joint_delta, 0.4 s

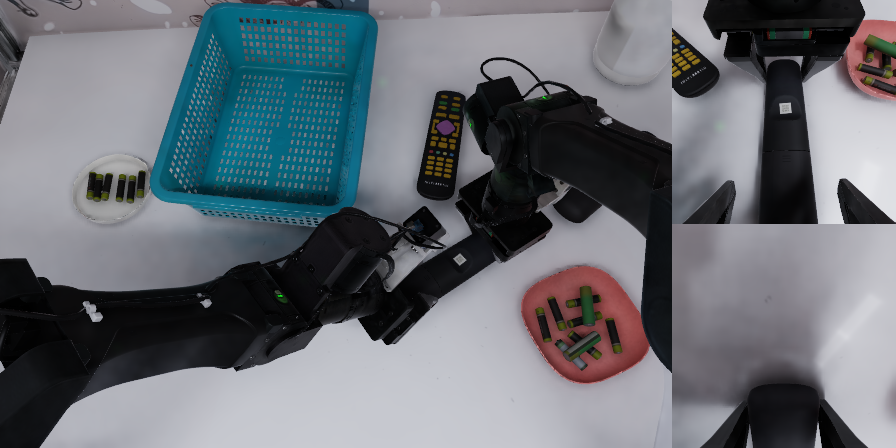R joints 18 120 85 -55 1 73, 367 -187 16, -1 0 -100, -83 -56 1, 47. L joints -50 107 55 11 4 3, 291 -73 60, 42 -63 -66, -83 -56 1, 69. Camera 10 -15 724, 47 4 -88, 3 -100 -3

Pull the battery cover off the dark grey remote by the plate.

R500500500500500500454 L496527492533496496501
